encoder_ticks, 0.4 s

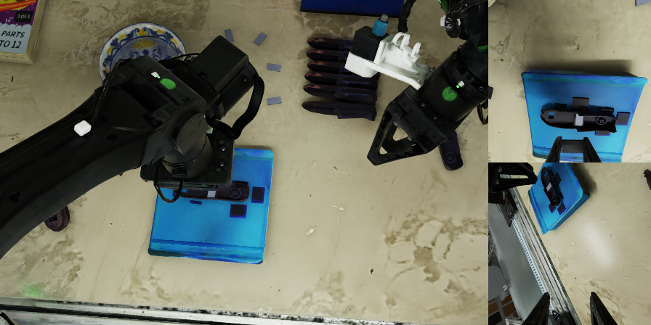R joints 15 104 83 -81 -38 -35, 255 -129 138, -34 56 -76, 59 -50 -63, 39. L joints -41 99 71 -60 1 -37, 238 92 78, 1 -5 -100, -7 -100 5, 18. Camera 3 2 860, 31 4 -95, 1 -100 -4
2223,3234,2990,1124,1614,1644,39,1582,3171,2861,1369,2061,1627,18

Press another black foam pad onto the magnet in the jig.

2223,3234,2990,1124,1614,1644,38,1572,3179,2855,1390,2072,1642,0
